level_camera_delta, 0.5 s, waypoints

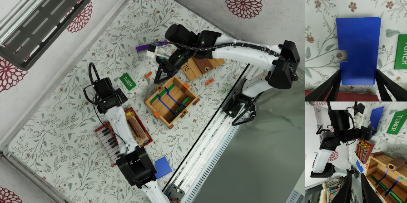R 22 763 230, -65 49 -58, 29 87 41, 19. L -188 958 185, -16 96 23, 80 -1 60, 74. Camera 985, 0 98 19, 100 0 0

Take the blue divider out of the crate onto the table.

R500500500500499500501 L495512493496499499490
